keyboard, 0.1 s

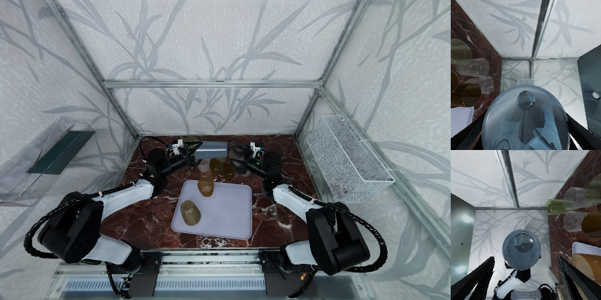R 29 535 419, -82 1 57, 1 100 -1, 94. L -107 528 438, 80 0 60, -1 -100 1, 81. Camera 799, 0 77 64, 100 0 0

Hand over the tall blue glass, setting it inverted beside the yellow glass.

R> a7 r1 w2 L> x12
